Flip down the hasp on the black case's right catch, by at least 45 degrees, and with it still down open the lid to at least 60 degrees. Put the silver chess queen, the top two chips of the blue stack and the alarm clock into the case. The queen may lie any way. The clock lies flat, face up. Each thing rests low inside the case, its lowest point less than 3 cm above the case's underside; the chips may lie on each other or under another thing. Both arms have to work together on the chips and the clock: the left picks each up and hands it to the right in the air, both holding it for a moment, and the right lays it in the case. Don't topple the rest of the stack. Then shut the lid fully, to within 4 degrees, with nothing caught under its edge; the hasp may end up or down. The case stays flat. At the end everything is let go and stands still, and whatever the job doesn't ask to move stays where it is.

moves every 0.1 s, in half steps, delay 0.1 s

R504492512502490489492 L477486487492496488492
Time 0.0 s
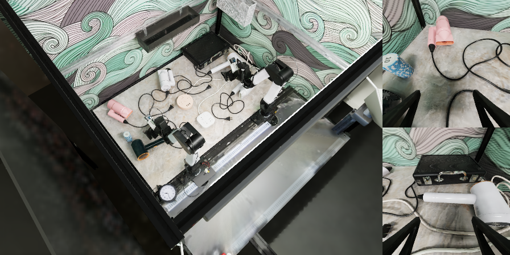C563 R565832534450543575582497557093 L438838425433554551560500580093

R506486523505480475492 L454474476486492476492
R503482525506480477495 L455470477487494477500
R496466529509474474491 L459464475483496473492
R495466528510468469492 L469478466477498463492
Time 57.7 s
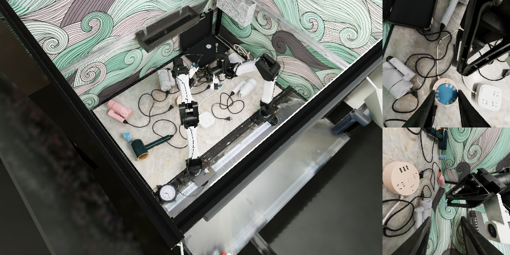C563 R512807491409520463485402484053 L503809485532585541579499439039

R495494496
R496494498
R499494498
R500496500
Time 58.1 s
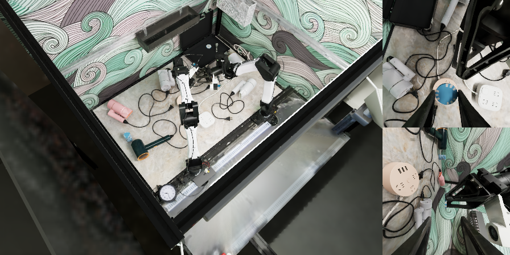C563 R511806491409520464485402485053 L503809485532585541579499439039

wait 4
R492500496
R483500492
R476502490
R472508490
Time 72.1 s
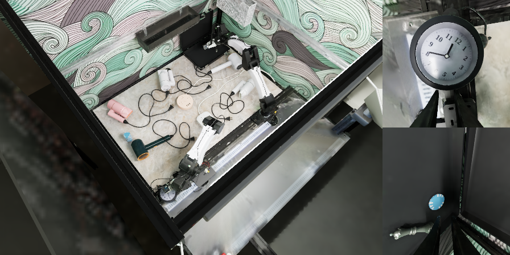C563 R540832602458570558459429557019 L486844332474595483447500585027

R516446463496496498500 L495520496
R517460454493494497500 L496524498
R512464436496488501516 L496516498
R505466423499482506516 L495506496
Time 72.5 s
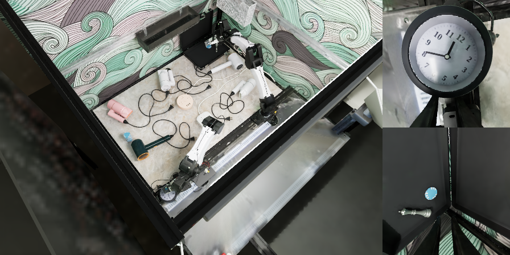C563 R543824597458571557459430558026 L486847332474595483447500585027

R501470414503478508509 L495500496
R493462420509476513513
R487458424513476515513
R483458422513474515507
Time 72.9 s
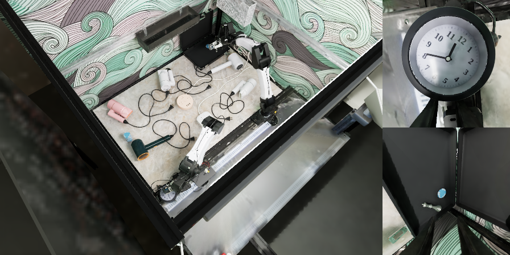C563 R547820582452570552457429556047 L486847331473595482447501585027

R476468448512480511500
R477470445511478512513 L500500500502500499474
R480474436511478512513 L500500500502500499474
R488480416507476510507 L500498500500500500490
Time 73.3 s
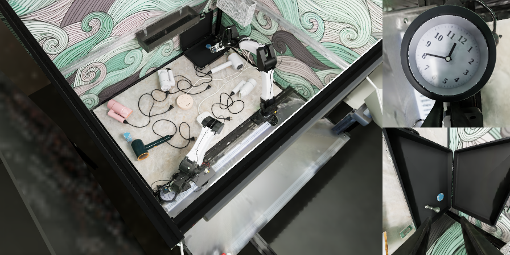C563 R547816572444565551457424549059 L485848331473595483447500585006

R484476438507480507500 L501498502500500500495
R479468442510478510513 L501498502500500500495
R482474435510478510513 L501498502500500500495
R487484414507476510507
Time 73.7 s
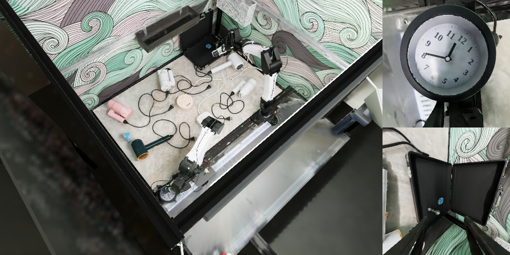C563 R546812562437561549457421543072 L485848331473595483447500585006

R486486437506480508500
R481478438507478510513 L503478505
R483480434507478510513 L505458507
R484488414504476509507 L505440507
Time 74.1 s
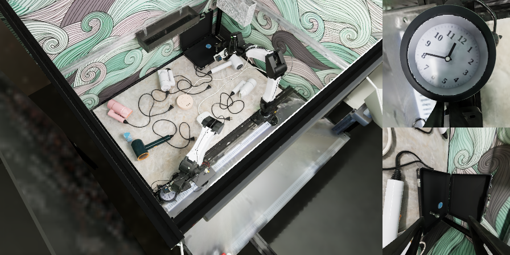C563 R546809551431556545457418538084 L487847333474595485447499585006

R480484404505474511506 L501426502
R477480407508474512505 L501424502
R478482408508474512500 L502426503
R478488408508474512500 L502448503
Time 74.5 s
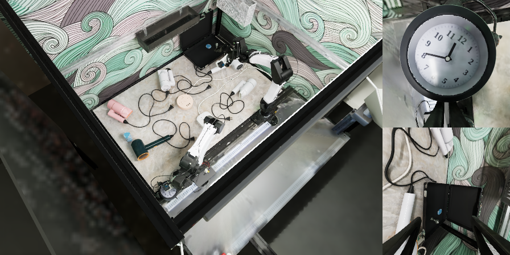C563 R545805536423551539458414530089 L487836334474595484447500585006

R478490408508474512500 L500468500
R476492409506474513500 L498484497
R475492411505476511500 L494486492
R475492411505476511500 L491484487493502505495
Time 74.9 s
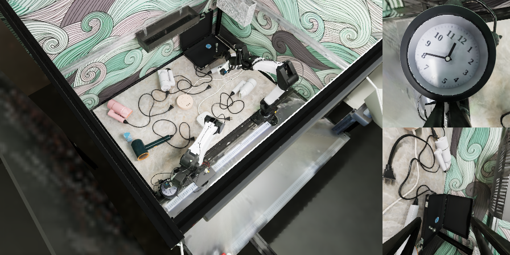C563 R543804521416545531460411522089 L488835336476596486447499585006

R474494409505478511500 L490484485492502506495
R480498439503484508500 L490484485492502506495
R481498440501484509500 L492488488493500505495
R479498437501484509500 L493492490
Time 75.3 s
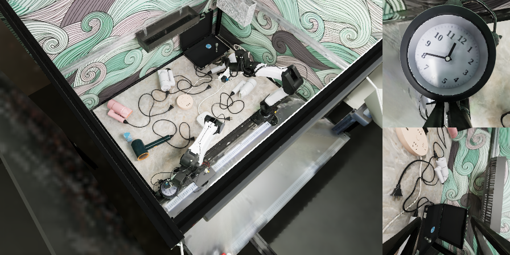C563 R540802509411540524463408515089 L488833335475596485447500585006

R477502417502480511500 L494494492
R481500438503486508500 L497496495
R483498444503488508500 L496498498
R481496440503488508500
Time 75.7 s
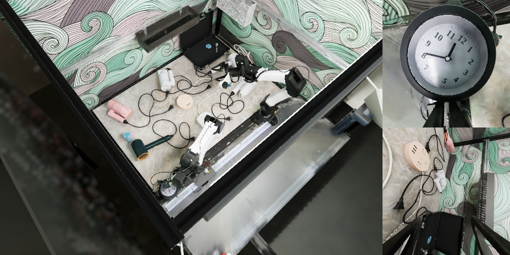C563 R538801497408535516466406510089 L487833334474595483447501585006

R478500423504484509500
R484500445502490506500
R482500456502494506500
R479500463502496506500
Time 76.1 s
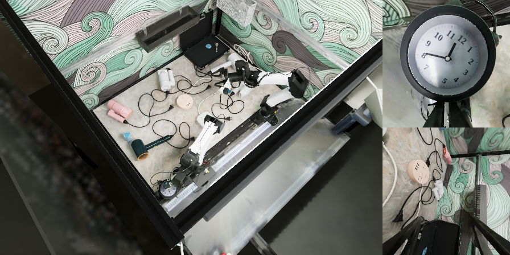C563 R536800486405531508470405505089 L487832334474595483447501585006

R479504456502494506500
R481504462502494503500
R484500477
R480502489502500503500
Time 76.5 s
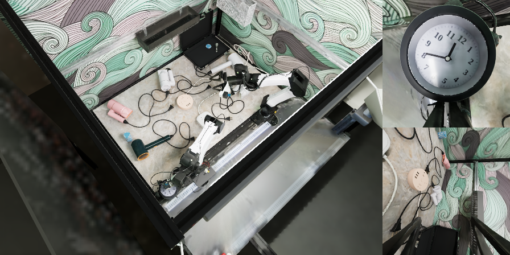C563 R533800478404529503471404502089 L487832334474595483447500585006

R479506498
R476512500
R474518501
R472518502
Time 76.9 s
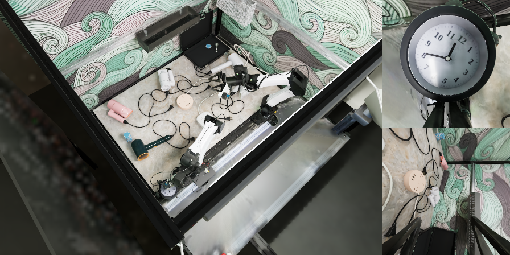C563 R531800477404527504473404501089 L487832334474595483447500585006

R472514502
R472508502
R477502501
R481498504
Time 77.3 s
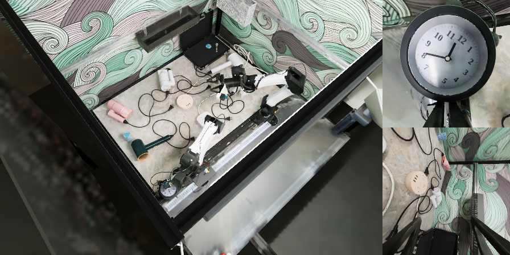C563 R529803477404528504472404502089 L487832334473595483447500585006

R483494504
R483496504
R483496504
R485496503
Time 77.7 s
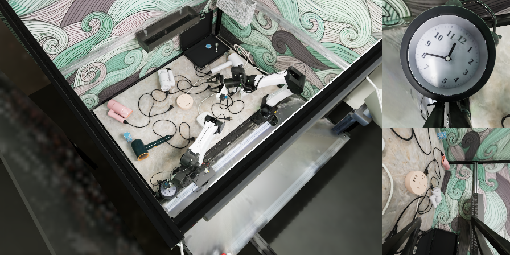C563 R529803477404528504472404502089 L487832334473595483447500585006

R488496504
R492494503
R494496502
hold
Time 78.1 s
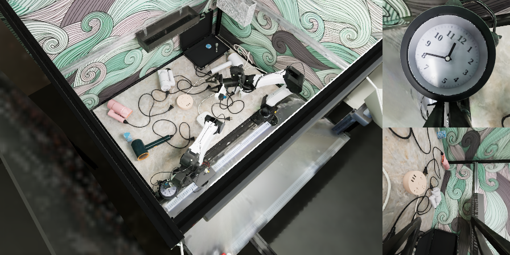C563 R527802477404528504472404502089 L487832334473595483447500585006

hold
hold
hold
L484490523502514499495
L467478544504528499495
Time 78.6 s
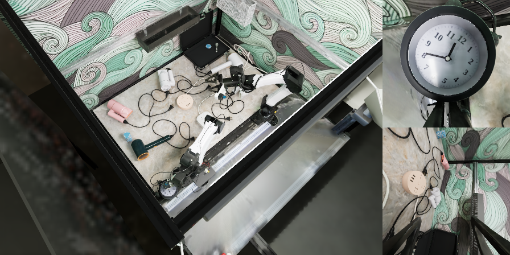C563 R527802477404528504472404502089 L487832334473595483449500586006

L467474544504526499495
L469466546504522499495
L468466549505520497495
L472472544505518497495
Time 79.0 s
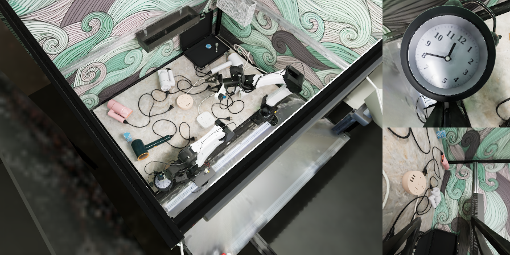C563 R527802477404528504472404502089 L479828344469595492470498595006

L472472544505516497495
L469470543505516497495
L471470539502518496495
L467468544503520498495
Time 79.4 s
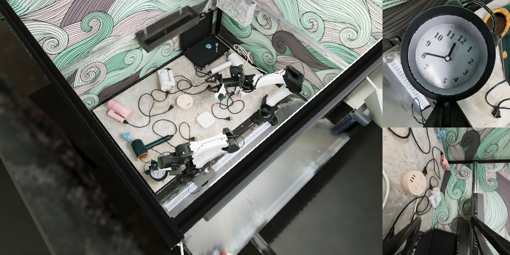C563 R527802477404528504472404502089 L473824353469595502488494599006

L468468549502522499495
L471472542500518500495
L474472550500520500495
L475472556501522502495
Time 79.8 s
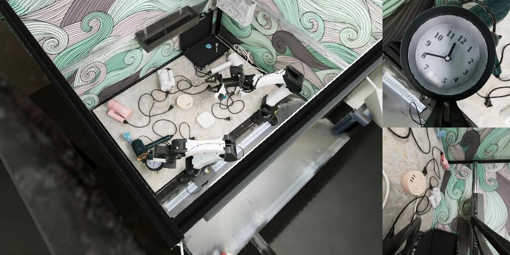C563 R527802477404528504472404502089 L470821362472596508502492600006

L477472552501522502495
L478474556501522502495
L481476564504522502495
L485476566502522503495
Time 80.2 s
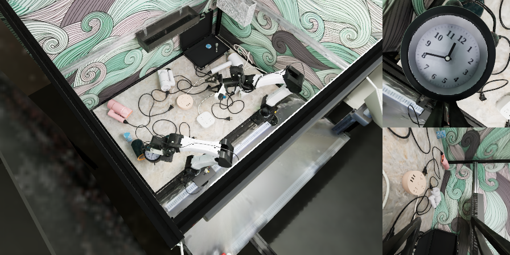C563 R527802477404528504472404502089 L468818373476596514520491598006

L487476570502522503495
L491476574504522502495
L491478574504522502495
L493478578504522502495
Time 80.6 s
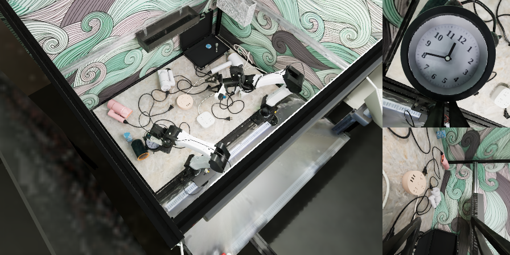C563 R527802477404528504472404502089 L468816385480596520536488592006

L495478581504524502495
L496480583504524502495
L499480583504524502495
L503482585506526501495
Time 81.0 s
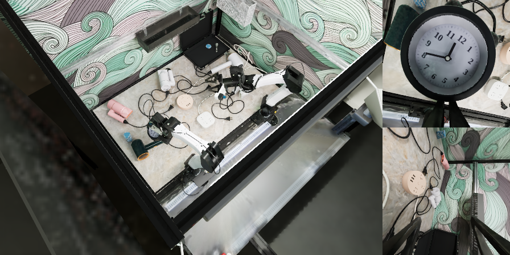C563 R527802477404528504472404502089 L469814399485596524551487585006

L505482581506526501495
L511482582506526501495
L518482582506526501495
L520484581506526501495
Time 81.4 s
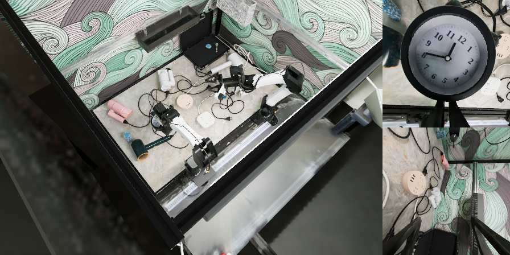C563 R527802477404528504472404502089 L472812412490596527564485575006

L524486581507526500495
L528486580506528498495
L532486578504528499495
L537486579504528499495
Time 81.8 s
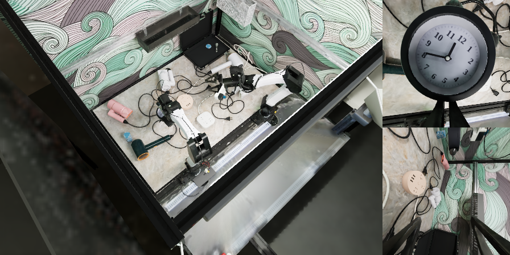C563 R527802477404528504472404502089 L478811424497595530575482564006

L542490575504528499495
L545492573503528498495
L548492574503530498495
L549492575503530498495
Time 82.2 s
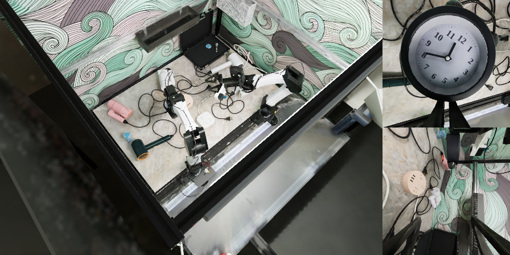C563 R527802477404528504472404502089 L487811436504595531583480551006

L551492574503532498495
L553494573503532498495
L554494572503532498495
L551496564503530498495
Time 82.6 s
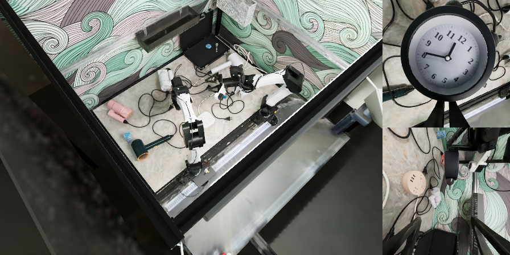C563 R527802477404528504472404502089 L496810448510594532590478537006

L536496545502522499495
L529498536501520497495
L524498532499518498495
L524498532499518498495
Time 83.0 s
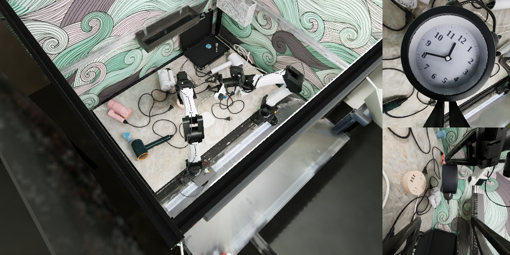C563 R527802477404528504472404502089 L502809456515594532593476527006

L524500527499516498495
L521500520497514499495
L515500514497512499495
L514502513497512499495
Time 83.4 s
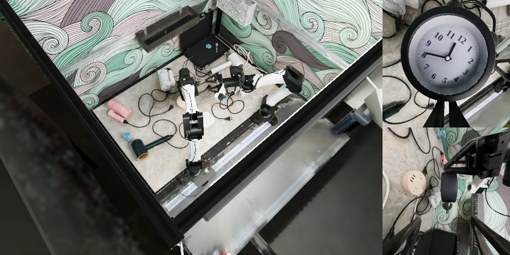C563 R527802477404528504472404502089 L505809460517593531595475521006

L514502513497510499495
L514502513497510499495
L514502513499510498495
L508502509499508498495
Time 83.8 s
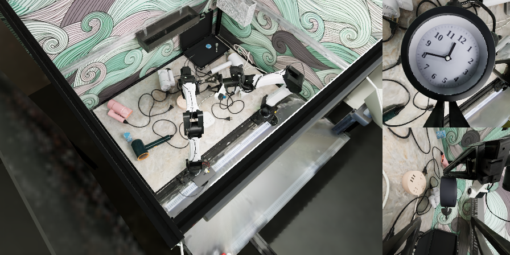C563 R527802477404528504472404502089 L507809462519593531595475518006

L505502504497506499495
hold
hold
hold
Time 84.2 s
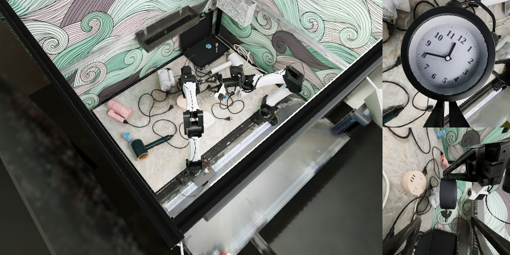C563 R527802477404528504472404502089 L508809462519593530595475517006

hold
hold
hold
hold
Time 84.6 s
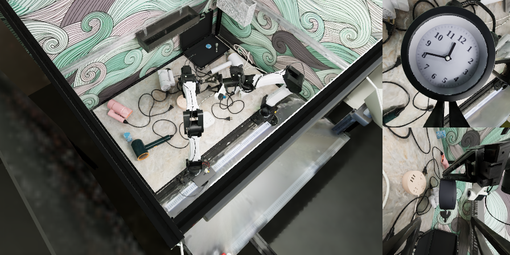C563 R527802477404528504472404502089 L508809462520594529595475516006

hold
hold
hold
R490502500
R478504500
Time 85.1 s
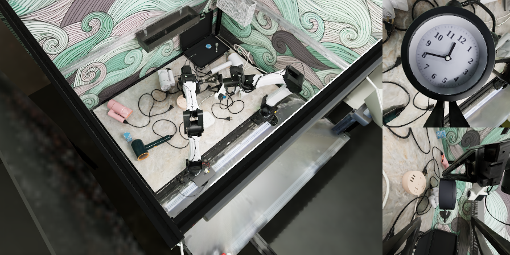C563 R527802477404528504472404502089 L508809462520594529596475516006

R468506503
R465502505
R465498505
R465494505502502506500
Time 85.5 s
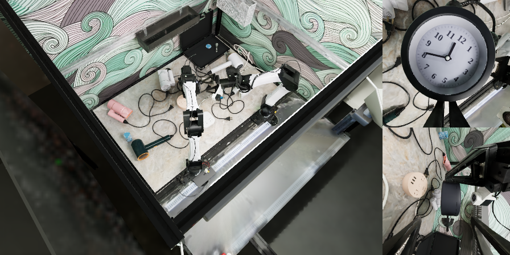C563 R522805477405530503470405502089 L508809462520594529596475516006

R466494507502502506500
R470492509502502506500
R476492507502502506500
R483492504501502504500
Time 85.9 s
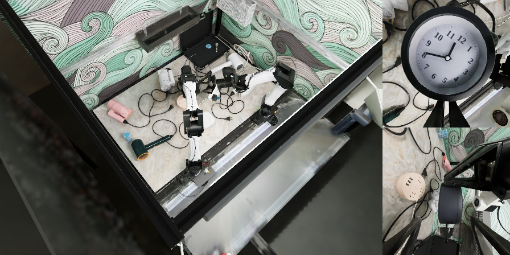C563 R517806477405530503470404502089 L508809462520594529596475516006

R483492504
R483494504
R482498505
R482500505
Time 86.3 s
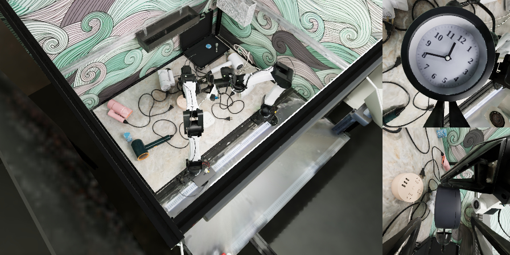C563 R514805477404529502471404501089 L508809462520594529596475516006

R486498505
R491494504
R495492503
R498494504
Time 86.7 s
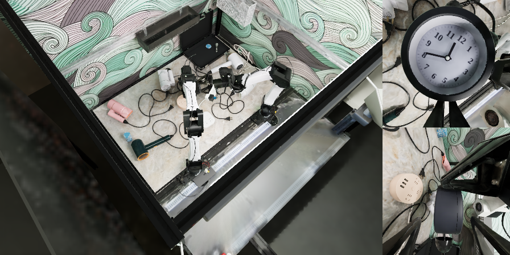C563 R513806477404529502471404501089 L508809462520594529596475516006

R498494504501504504460
R498496504499502503460
R499500503499502503460
R501502502500500500460
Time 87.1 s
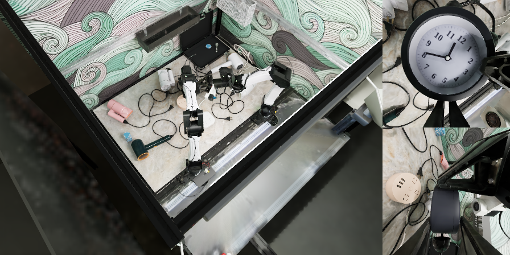C563 R513805478404528504472404502044 L508809463520594529596475516006

R500498500501500502460
R500498500501500502460
R500498500501500502460
hold
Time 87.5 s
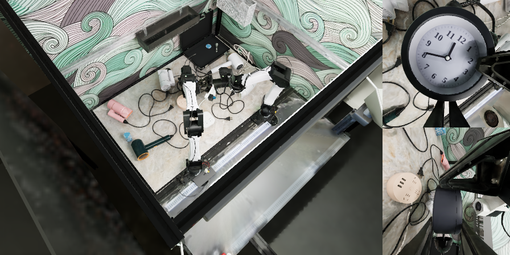C563 R513805478404528504472404502044 L508809463520594529596475516006

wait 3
L500502500500502500539
L500502500500502500539
L499502498500500500526
R500494500 L497504495
R500494500 L498504494
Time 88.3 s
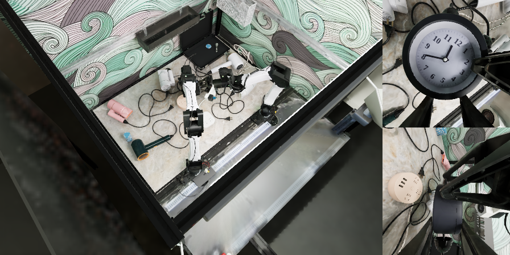C563 R513806478404529504471404502044 L508809463521593530595474515044

R500494500 L497504492
R500494500 L497504492
R500496500 L491476484
L485448474
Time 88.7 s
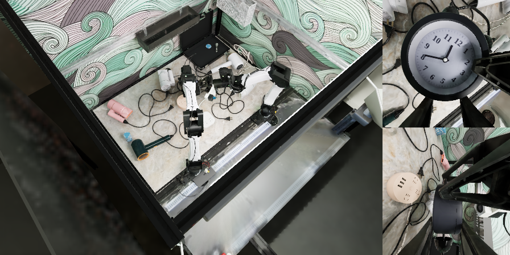C563 R513806478404528504472404502044 L508809463521593530595474515044

L480426470
R531490506500502500490 L477432470508506504500
R558482511 L471454464513510505500
R572476513499504498490 L474472462513514505500
